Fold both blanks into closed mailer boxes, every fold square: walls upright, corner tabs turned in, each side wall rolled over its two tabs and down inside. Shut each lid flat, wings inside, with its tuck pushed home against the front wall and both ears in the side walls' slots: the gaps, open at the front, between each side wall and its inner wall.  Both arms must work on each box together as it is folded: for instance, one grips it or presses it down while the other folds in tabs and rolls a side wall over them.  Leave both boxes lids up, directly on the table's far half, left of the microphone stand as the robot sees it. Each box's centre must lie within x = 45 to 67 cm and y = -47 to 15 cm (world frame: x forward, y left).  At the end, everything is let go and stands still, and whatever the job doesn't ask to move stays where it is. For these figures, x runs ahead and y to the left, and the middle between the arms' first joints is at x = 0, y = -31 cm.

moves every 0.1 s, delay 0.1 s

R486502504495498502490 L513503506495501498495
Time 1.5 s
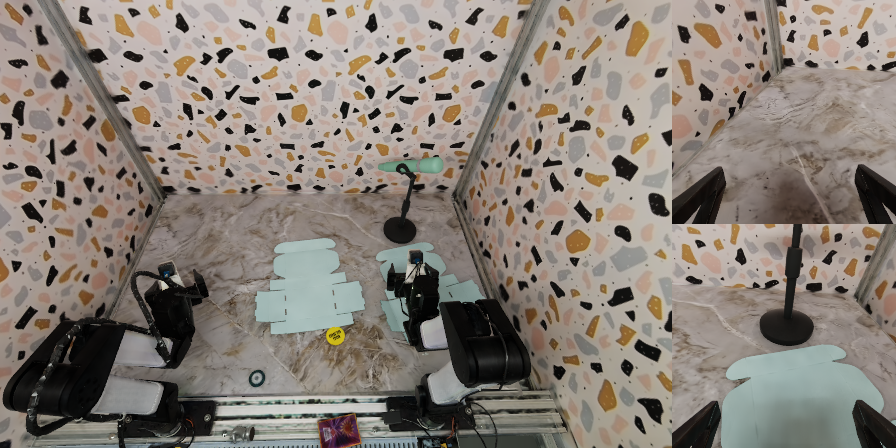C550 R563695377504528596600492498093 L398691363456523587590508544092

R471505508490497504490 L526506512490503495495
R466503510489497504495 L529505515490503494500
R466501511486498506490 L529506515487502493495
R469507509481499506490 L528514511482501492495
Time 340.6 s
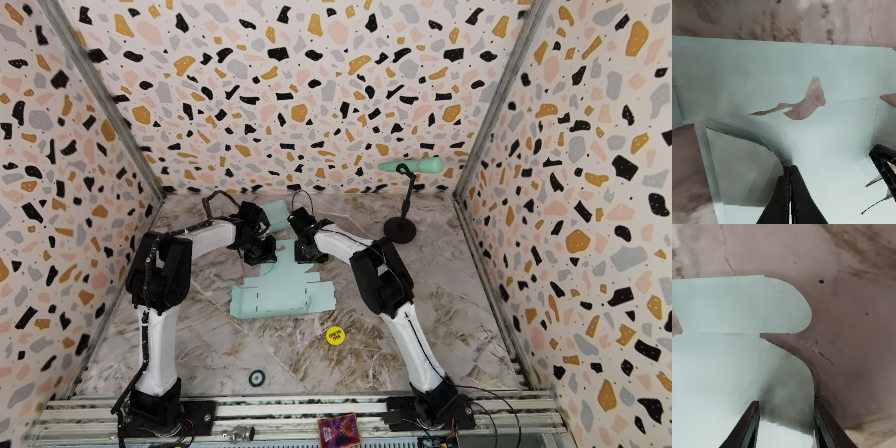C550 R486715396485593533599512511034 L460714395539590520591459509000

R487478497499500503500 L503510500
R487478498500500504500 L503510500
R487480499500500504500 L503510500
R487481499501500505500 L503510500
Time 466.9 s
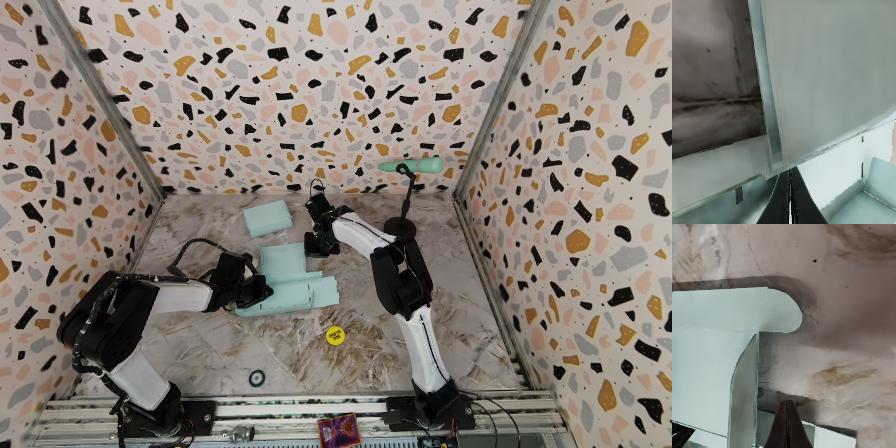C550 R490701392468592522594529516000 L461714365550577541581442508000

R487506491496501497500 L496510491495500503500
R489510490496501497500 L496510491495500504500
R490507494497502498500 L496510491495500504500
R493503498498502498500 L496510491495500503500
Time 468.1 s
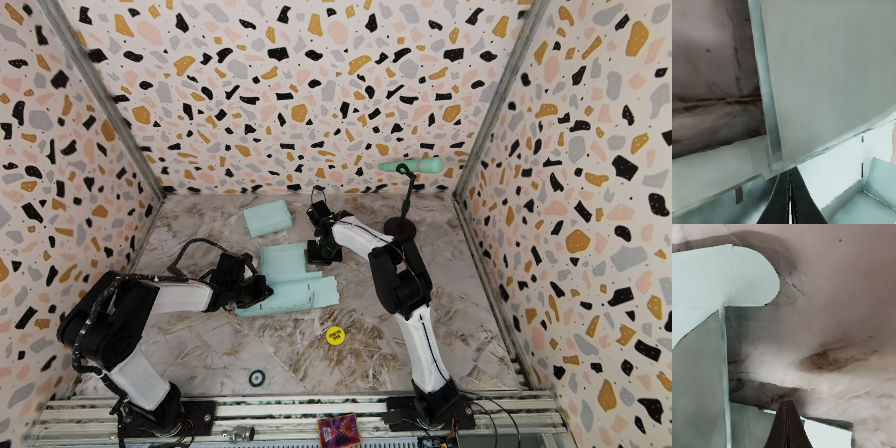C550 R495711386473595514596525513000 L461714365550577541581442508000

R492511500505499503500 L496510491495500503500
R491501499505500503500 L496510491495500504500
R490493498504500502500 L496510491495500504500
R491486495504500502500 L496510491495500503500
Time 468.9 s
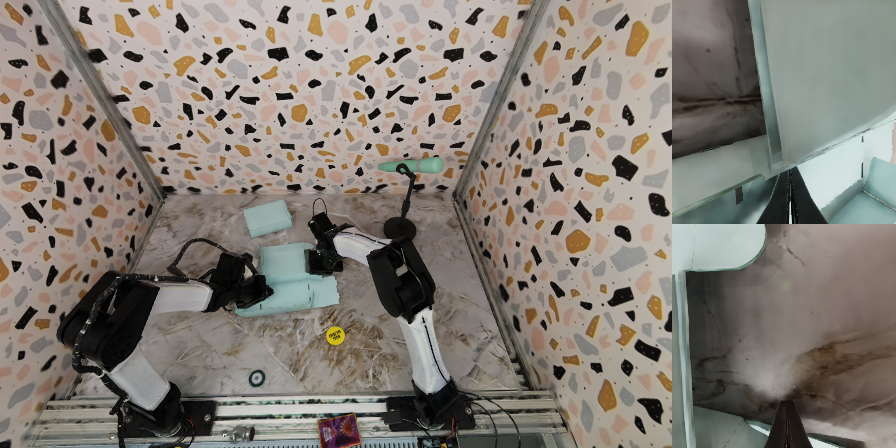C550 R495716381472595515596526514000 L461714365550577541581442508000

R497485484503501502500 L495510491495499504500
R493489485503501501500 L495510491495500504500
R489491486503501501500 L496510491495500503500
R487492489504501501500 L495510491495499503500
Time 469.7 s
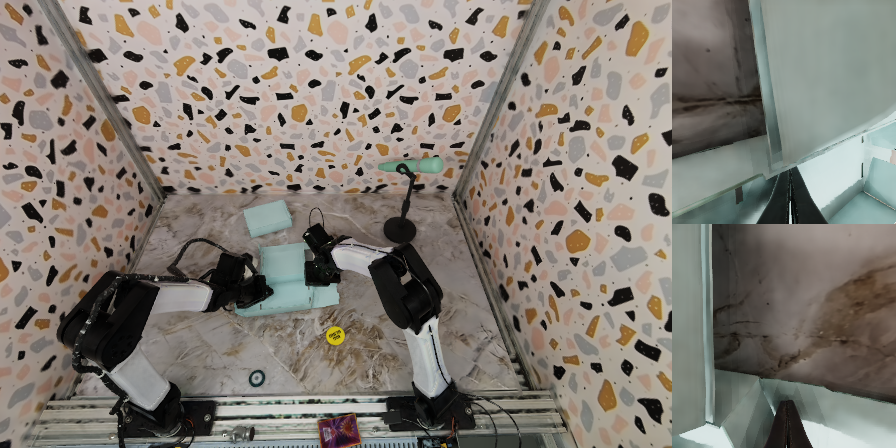C550 R492715372471594516595526516000 L461714365550577541581442508000

R493492498 L495510491495500504500
R495492500 L496510491495500504500
R496492501 L496510491495500504500
R506486497 L496510491495500503500
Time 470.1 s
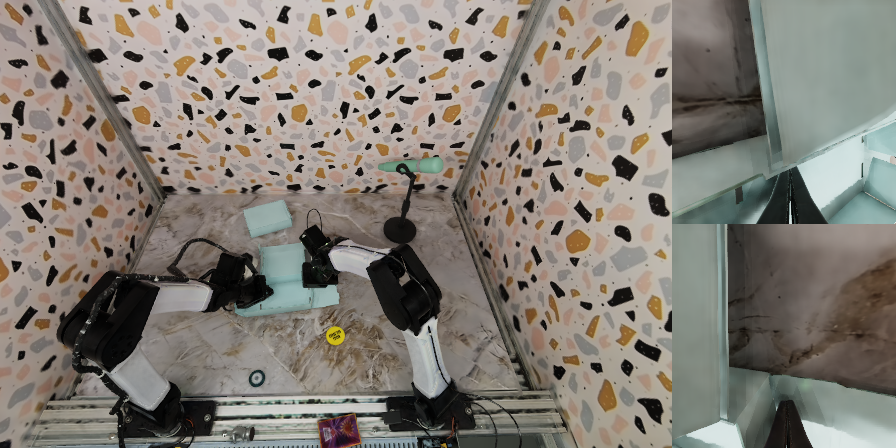C550 R491715371471594516595527515000 L461714365550577541581442508000

R515480494 L495510491495499503500
R516480492 L495510491495500504500
R513482492 L496510491495500504500
R512489486 L496510491495500504500
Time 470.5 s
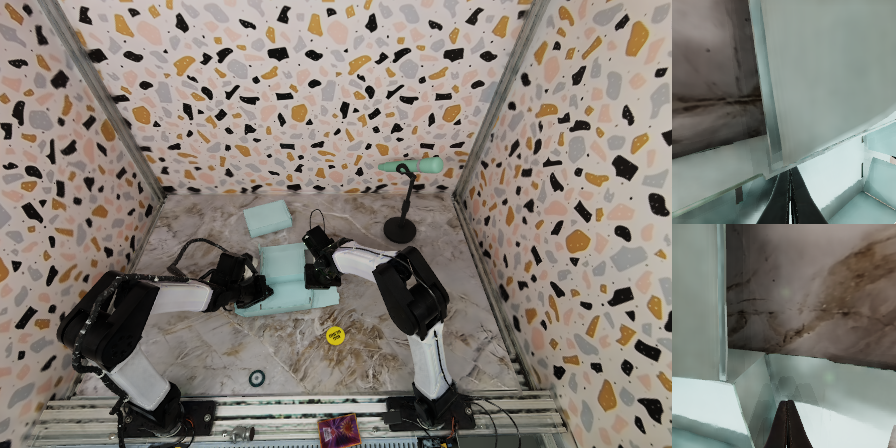C550 R493711368470594517595527515000 L461714365550577541581442508000

R512495478 L496510491495500503500
R509495479 L495510491495499503500
R503492485 L495510491495500504500
R498494494504501502500 L496510491495500504500
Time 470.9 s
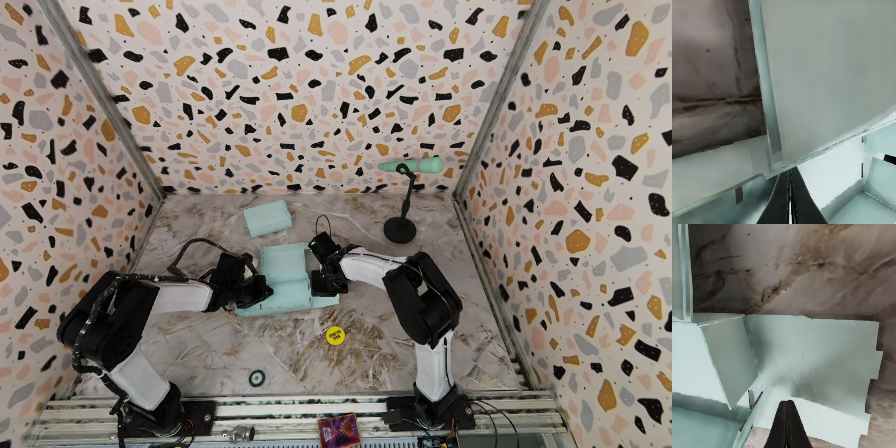C550 R498712361472595515595526514000 L461714365550577541581442508000

R497499498503501502500 L496510491495500504500
R493501498503501501500 L496510491495500503500
R488501496 L495510491495499503500
R485500497 L495510491495500504500
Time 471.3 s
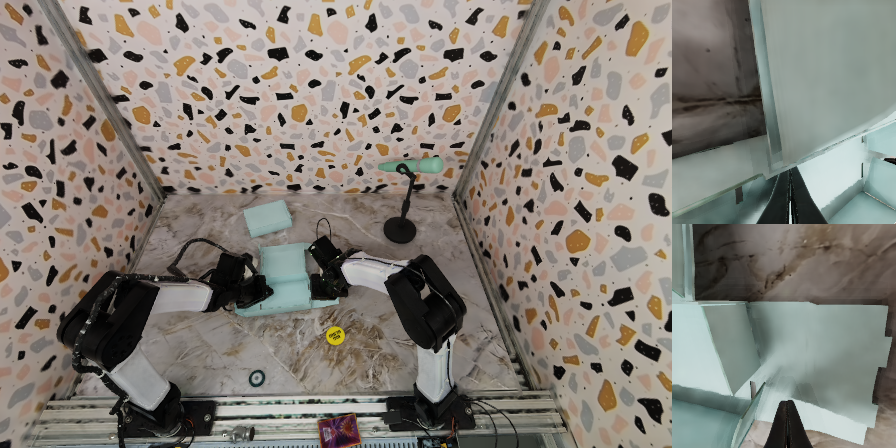C550 R496713360470594517595527515000 L461714365550577541581442508000

R487500500 L496510491495500504500
R490500504 L496510491495500503500
R491500507 L496510491495500503500
R492500507 L496510491495500504500
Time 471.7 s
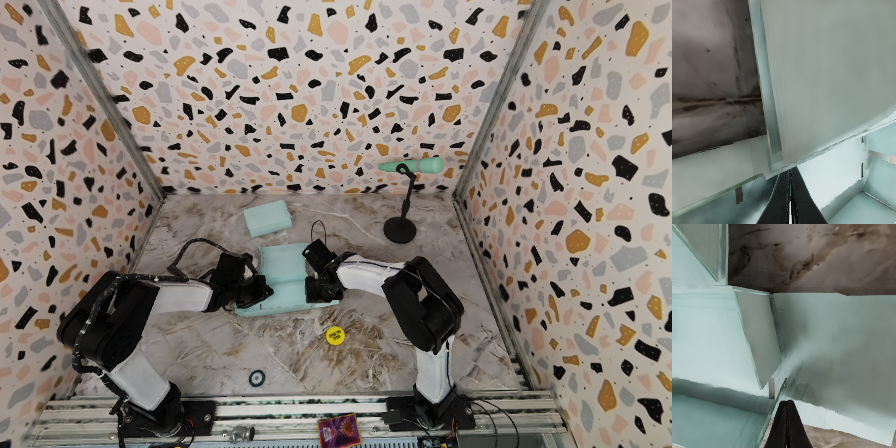C550 R493713359470594517595528516000 L461714365550577541581442508000

R493500506 L496510491495500504500
R496501505 L496510491495500503500
R496501505 L495510491495499503500
R506491509 L496510491495500504500
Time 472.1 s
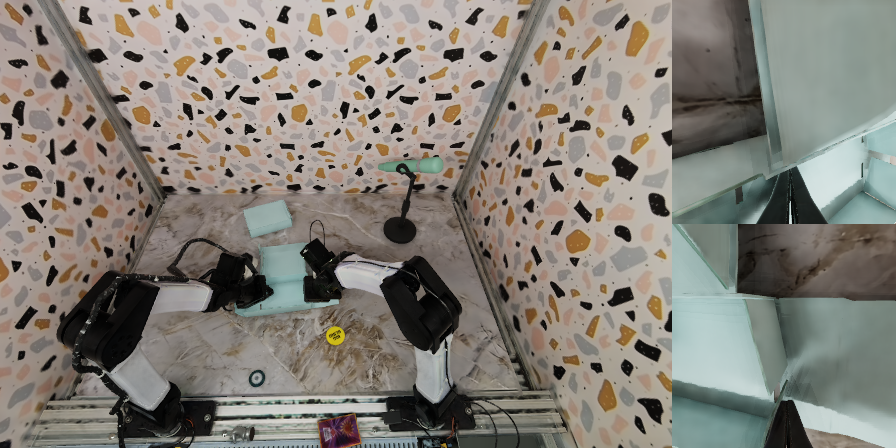C550 R493713359469594517595528515000 L461714365550577541581442508000

R515481513 L496510491495500504500
R522479515500501498514 L495510491495500504500
R527479514500501498508 L495510491495499503500
R519481509 L495510491495500503500
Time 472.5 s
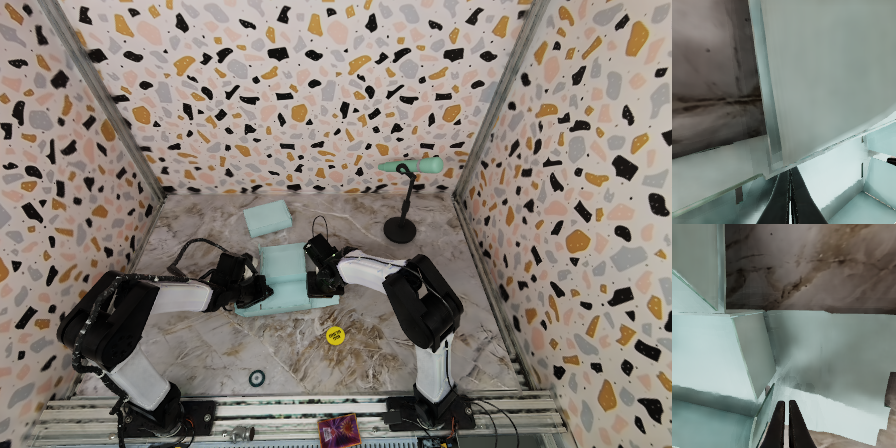C550 R497710363472594518596526513010 L461714365550577541581442508000

R516486506502498497518 L496510491495500504500
R513490506502497496522 L496510491495500504500
R514492508502498496511 L496510491495500504500
R512492508502499497500 L495510491495499504500
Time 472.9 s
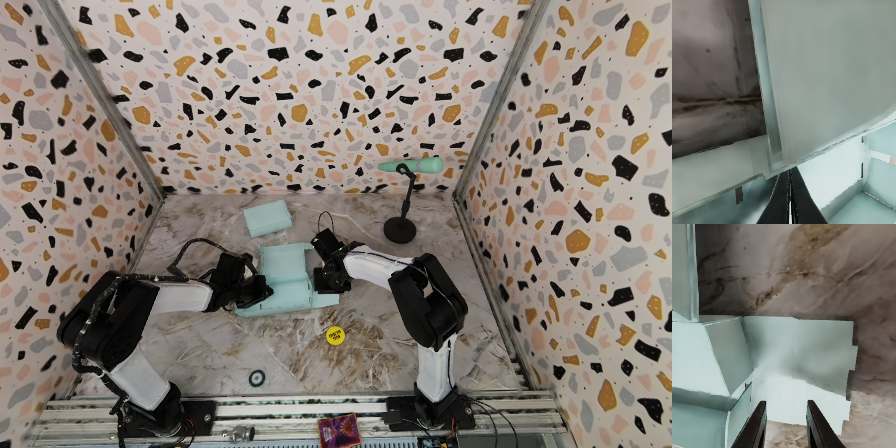C550 R501709364474595517596524514028 L461714365550577541581442508000

R512493507502500496522 L495510491495499503500
R511493506502499496522 L495510491495499503500
R512493507502499496512 L495510491495499504500
R513493508502500496500 L496510491495500504500
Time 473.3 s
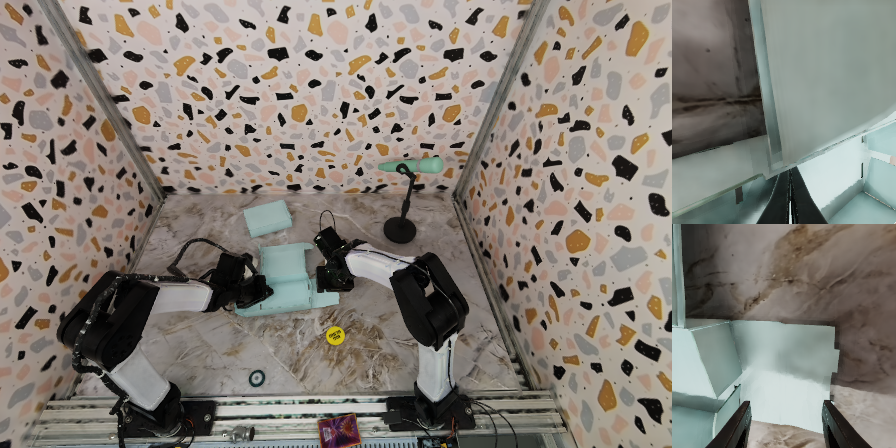C550 R503709365476595518597521515049 L461714365550577541581442508000

R514494508502500496500 L495510491495500503500
R512494507502500496500 L495510491495499503500
R509494505501500497500 L496510491495500504500
R506494504 L496510491495500504500
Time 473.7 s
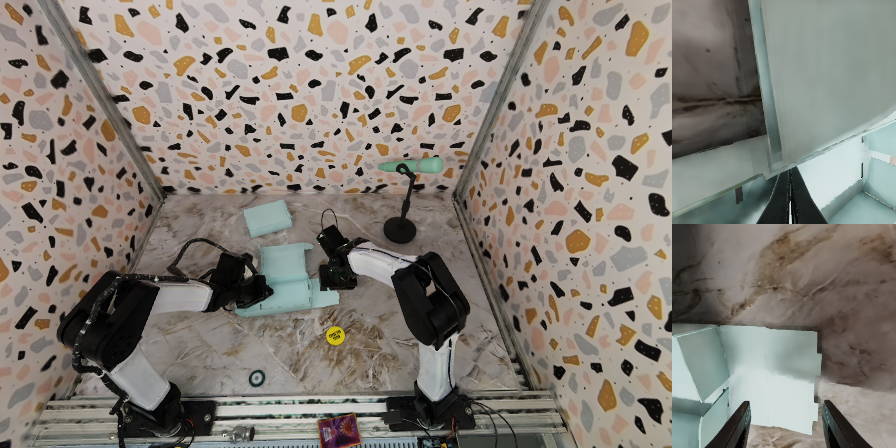C550 R505709366479596519597519515050 L461714365550577541581442508000

R505494504 L496510491495500504500
R505495503 L495510491495500503500
R505496503 L495510491495499504500
R505496503 L496510491495500504500
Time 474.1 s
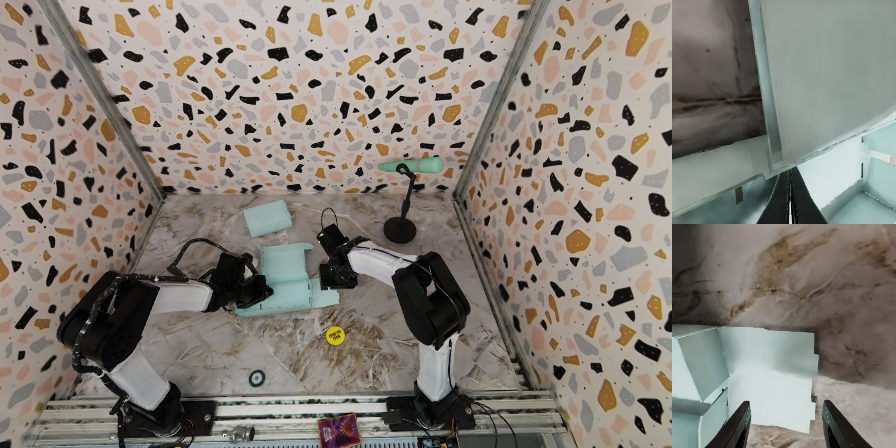C550 R506709367479596519597518515050 L461714365550577541581442508000

R503497502 L496510491495500503500
R501498501 L495510491495499503500
L495510491495500504500
L496510491495500504500
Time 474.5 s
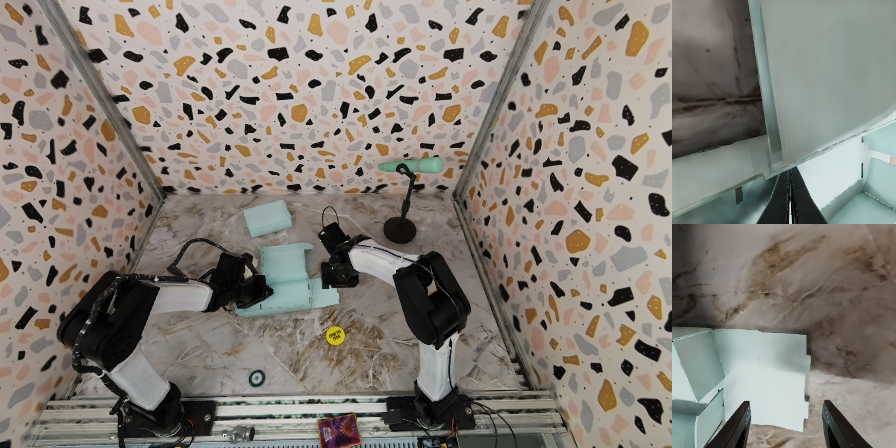C550 R507708367480596519597517515050 L461714365550577541581442508000

L496510491495500503500
L496510491495500504500
L496510491495500504500
R499504500 L496510491495500503500
R498509500 L495510491495499504500
R498514500 L495510491495500504500
R498519500 L496510491495500504500
R498523498 L495510491495499503500
R499526496 L496510491495500503500
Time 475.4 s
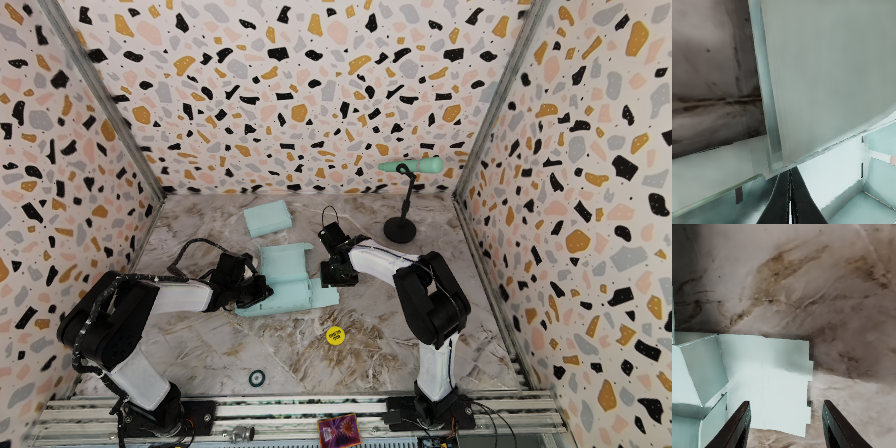C550 R506709369479595521597518515050 L461714365550577541581442508000

R500525496 L495510491495500504500
R500522495 L496510491495500504500
R501519495 L496510491495500503500
R501518495 L496510491495500503500
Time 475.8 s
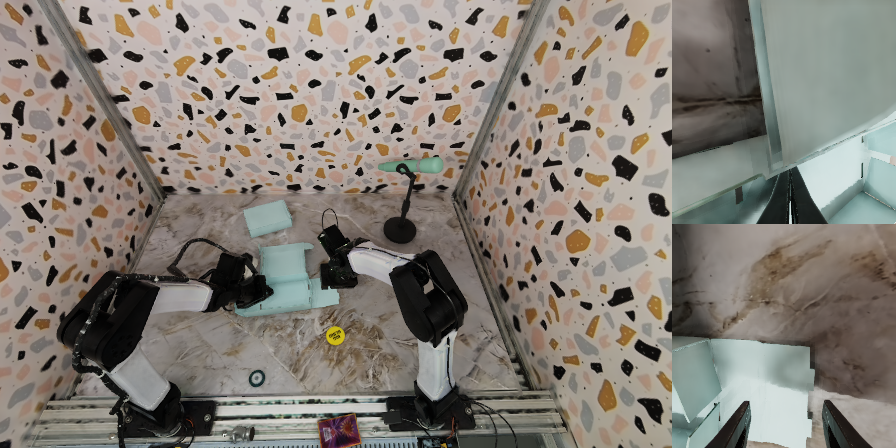C550 R506711369479595521597518515050 L461714365550577541581442508000

R499517494 L496510491495500504500
R497517493 L496510491495500504500
R496516493 L496510491495500504500
R495515493 L495510491495499504500
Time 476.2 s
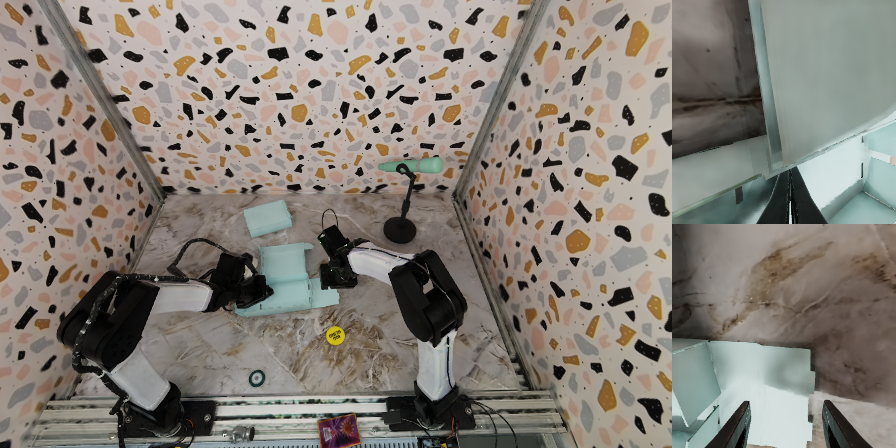C550 R506712369479595521597518516050 L461714365550577541581442508000

R492514493 L495510491495499504500
R490513494 L495510491495499504500
R492512495 L495510491495499504500
R494510498 L495510491495499504500
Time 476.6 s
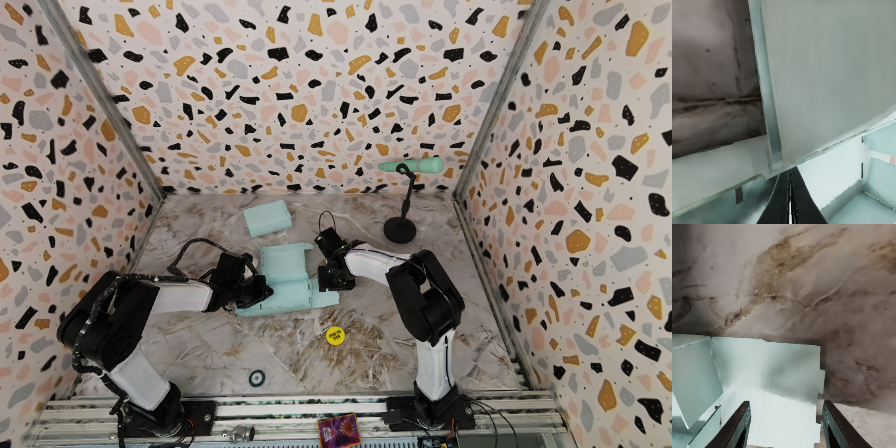C550 R504713367480596520597517516050 L461714365550577541581442508000

R497509499 L494510491495499503500
R497509499 L494510491495499503500
R497509499 L495510491495499504500
R497509499 L496510491495500504500
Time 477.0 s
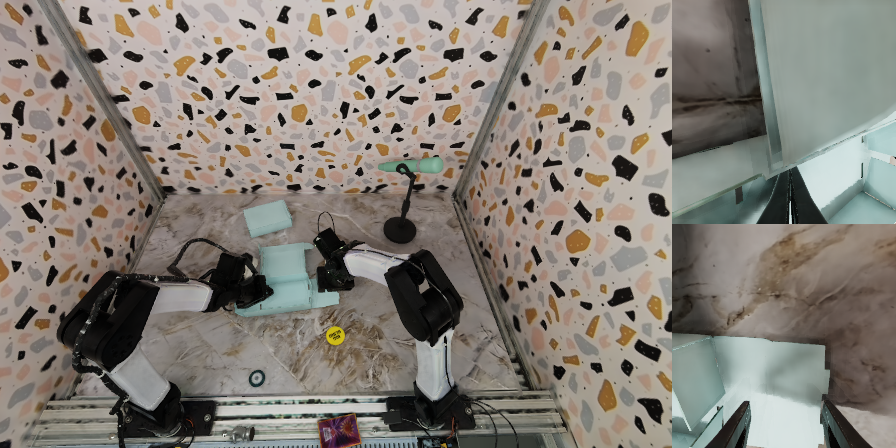C550 R504713368480596520597517516050 L461714365550577541581442508000

R497508499 L495510491495500504500
R497504500 L495510491495499504500
R498501501 L495510491495500504500
L495510491495500504500
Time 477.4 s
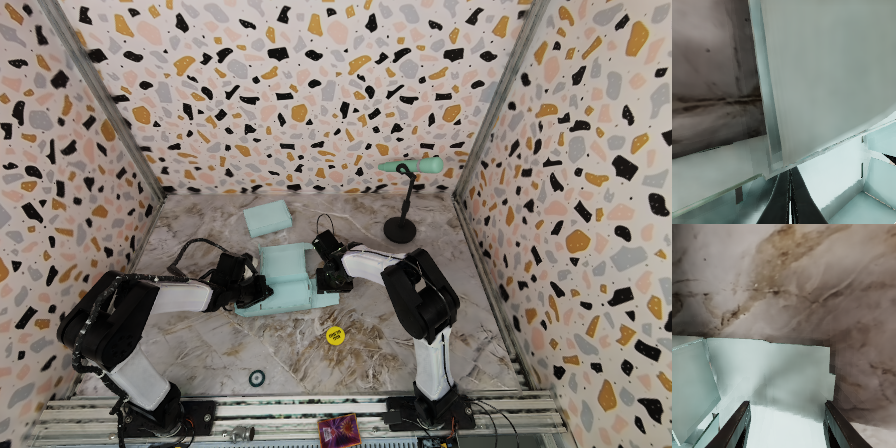C550 R503715367480596519597517515050 L461714365550577541581442508000

L495510491495499503500
L496510491495500504500
L496510491495500504500
L495510491495500503500
L495510491495499504500
L496510491495500504500
R498500500 L496510491495500503500
R496500499 L495510491495499504500
R496498499501500500495 L495510491495500504500
R496496500501500500495 L496510491495500504500
R495493500501500501494 L495510491495499504500
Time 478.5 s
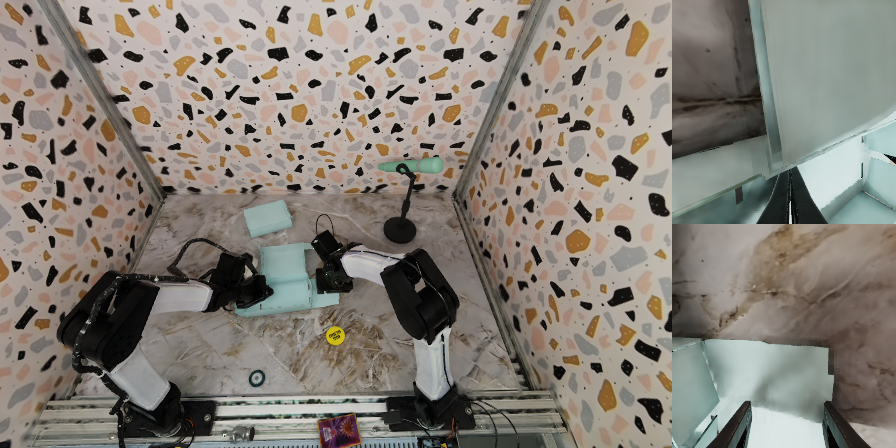C550 R504715367482596520598515514046 L461714365550577541581442508000

R493490499 L496510491495500504500
R492487499500499502494 L495510491495499503500
R490484499500499503495 L495510491495499504500
R487484498500499503495 L495510491495500504500
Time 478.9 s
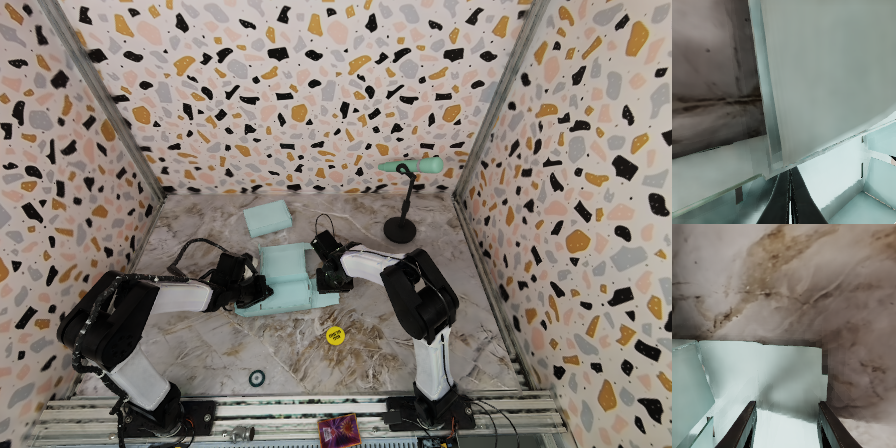C550 R504714368485597520598513513039 L461714365550577541581442508000

R484484498500498504500 L495510491495500503500
R484486497500498505500 L495510491495499504500
R484488497500498506500 L496510491495500504500
R484490498501498506500 L496510491495500504500
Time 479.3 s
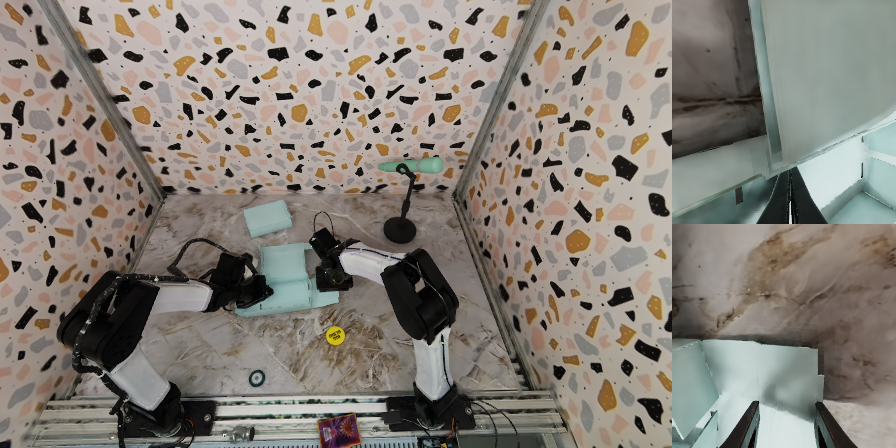C550 R504713368486597520599511513037 L461714365550577541581442508000

R484490498501498506500 L495510491495499503500
R484490497501498506500 L495510491495499503500
R484490497500498506500 L495510491495500504500
R484490498500497507500 L496510491495500504500
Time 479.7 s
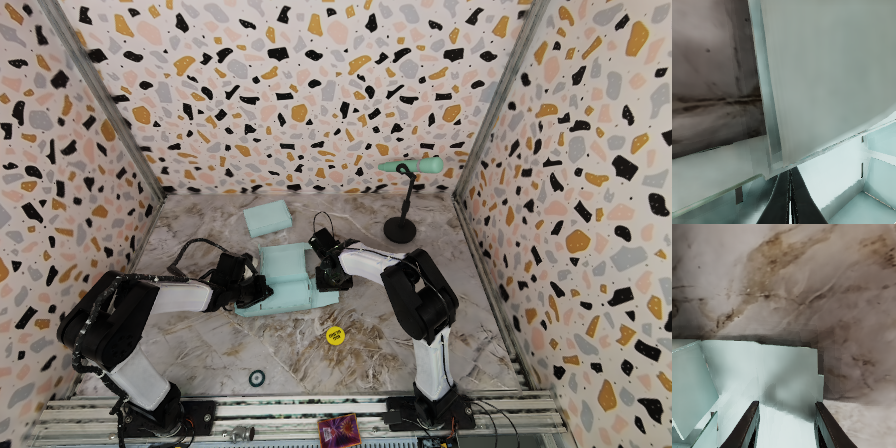C550 R504713368487597521599511512037 L461714365550577541581442508000

R485491498500497507500 L496510491495500504500
R485492498500497506500 L496510491495500504500
R486492498500497506500 L495510491495499503500
R486492498500497506500 L495510491495499503500
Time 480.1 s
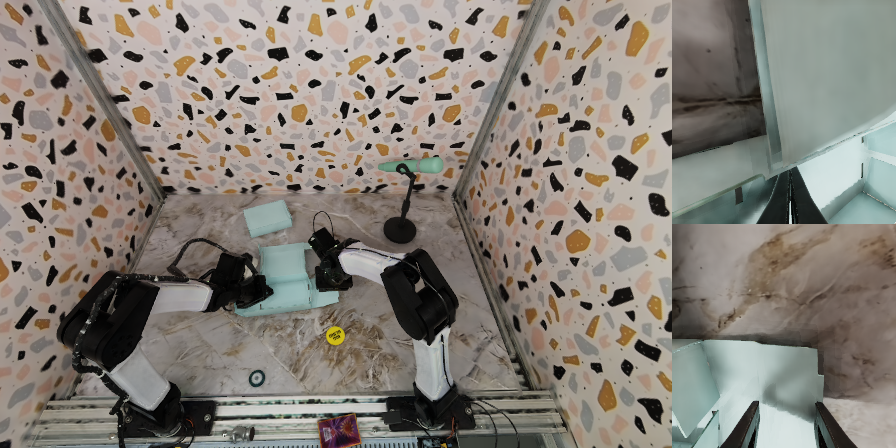C550 R504712368487597520599511512037 L461714365550577541581442508000

R487493498500497506500 L495510491495500503500
R487493498500497506500 L496510491495500503500
R487493498500498506500 L496510490495500503500
R487493498501498506500 L496510490495500504500
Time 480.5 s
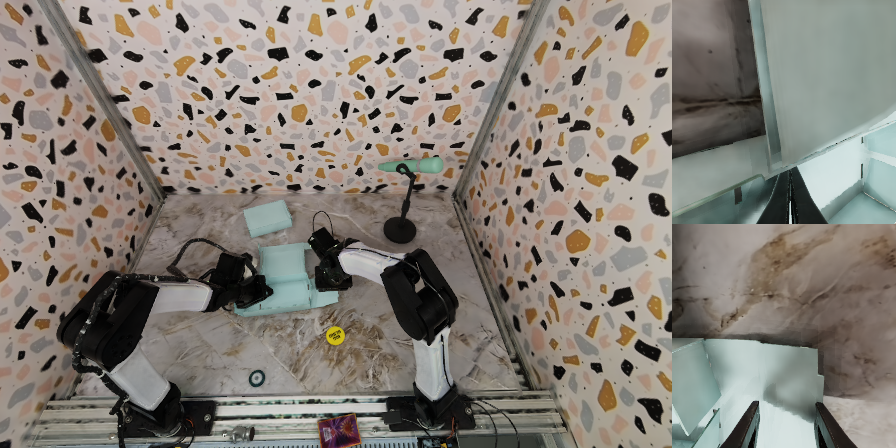C550 R503712367486597520599511513037 L461714365550576541581442509000

R489494499500498505500 L497510490495500504500
R490495499500498505500 L496510490495500504500
R491496499500498505500 L495510491495500504500
R495498499500499504500 L495510491495500504500
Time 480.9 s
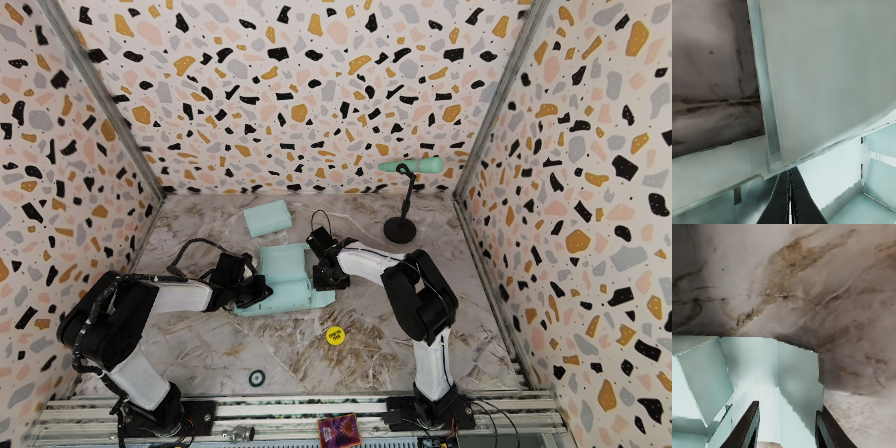C550 R497710366478595520597519517037 L461714365550576541581442509000

R514502502500502497500 L496510491495500504500
R523504505500505493500 L496510490495500504500
R524504504500505492500 L496510491495500504500
R520504501500504493500 L495510491495500504500
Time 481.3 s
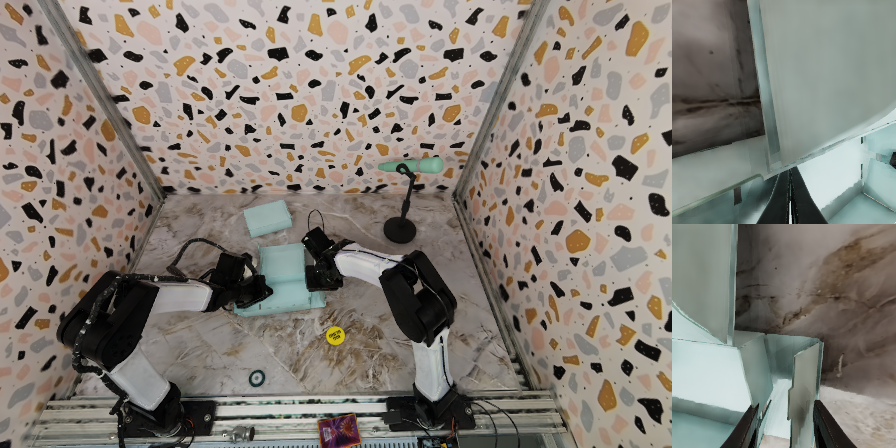C550 R496710367474595519596523517037 L461714365550576541581442509000

R516504499500502494500 L495510491495500504500
R511504498500501495500 L496510491495500504500
R507504497499500496500 L496510490495500504500
R504502497 L496510491495500504500
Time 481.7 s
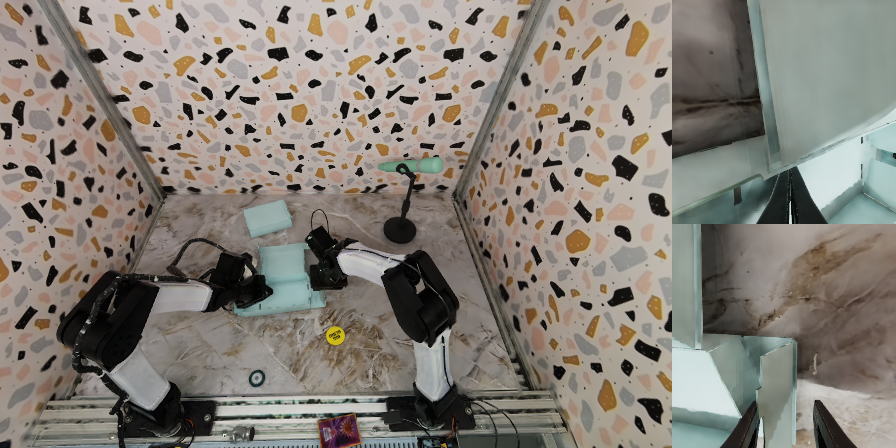C550 R499710367480596521597518515037 L461714365550576541581442509000

R501502498 L495510491495500504500
L495510491495500504500
L496510491495500504500
L496510491495500504500
